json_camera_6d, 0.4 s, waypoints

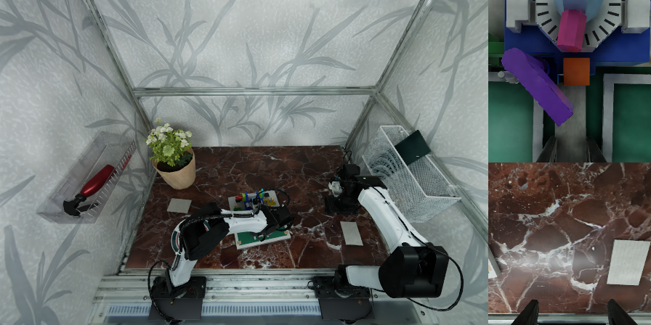R 363 198 809, 1 54 84, 100 0 -1, 59. L 65 283 900, -9 27 96, 98 -15 13, 25. Camera 902, -1 -64 -77
{"right": {"position": [0.363, 0.198, 0.809], "rotation": [0.001, -0.844, 0.536, 1.000, -0.004, -0.008], "gripper": 0.059}, "left": {"position": [0.065, 0.283, 0.900], "rotation": [-0.184, -0.950, 0.251, 0.979, -0.154, 0.133], "gripper": 0.025}}

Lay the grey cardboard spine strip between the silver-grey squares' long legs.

{"right": {"position": [0.363, 0.198, 0.809], "rotation": [0.001, -0.844, 0.536, 1.000, -0.005, -0.009], "gripper": 0.060}, "left": {"position": [0.066, 0.282, 0.900], "rotation": [-0.186, -0.949, 0.253, 0.979, -0.157, 0.129], "gripper": 0.040}}
